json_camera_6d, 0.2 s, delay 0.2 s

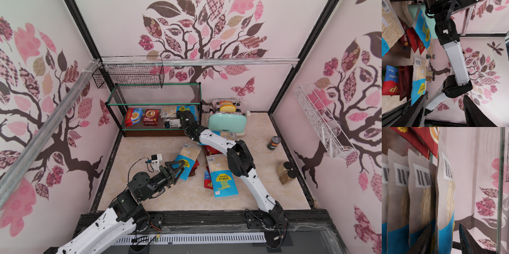R -76 -77 967, -41 -49 77, -4 -83 -56, 40. L -41 170 660, 78 -42 47, 8 -67 -74, 53. Camera 883, -1 -64 -77
{"right": {"position": [-0.076, -0.077, 0.967], "rotation": [-0.911, 0.261, -0.318, -0.042, -0.829, -0.557], "gripper": 0.040}, "left": {"position": [-0.041, 0.170, 0.660], "rotation": [-0.626, -0.608, 0.488, 0.079, -0.672, -0.736], "gripper": 0.053}}

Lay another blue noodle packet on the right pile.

{"right": {"position": [-0.044, -0.057, 0.909], "rotation": [-0.946, 0.193, -0.259, -0.018, -0.831, -0.555], "gripper": 0.040}, "left": {"position": [-0.010, 0.186, 0.662], "rotation": [-0.630, -0.588, 0.508, -0.011, -0.647, -0.763], "gripper": 0.054}}
